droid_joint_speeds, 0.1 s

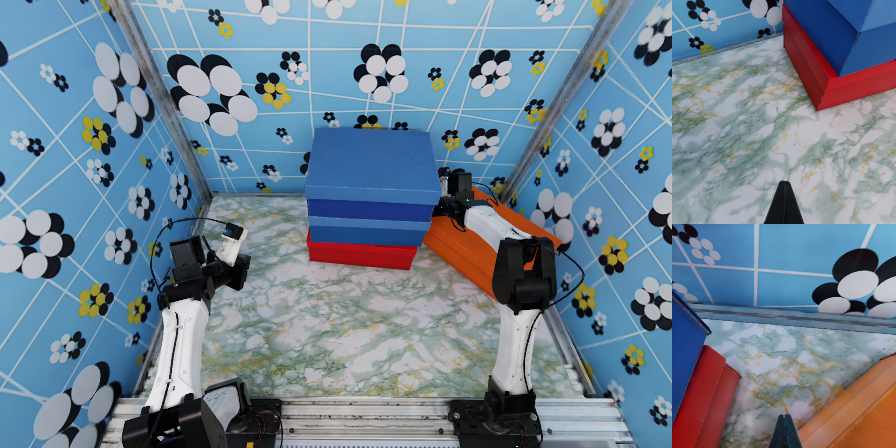R joints 5 126 100 -16 -1 -1, 600 -256 122, 74 7 -67, 10 -99 1, 0. L joints 17 61 48 -30 33 26, 316 304 209, 73 -35 -59, -42 -91 1, 0. Camera -118 73 885, 63 0 -77, 1 -100 0

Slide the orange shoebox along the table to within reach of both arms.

[0.02, -0.13, -0.07, 0.23, 0.00, -0.03, 1.00, 0.00, 0.00, 0.00, 0.00, 0.00, 0.00, 1.00]
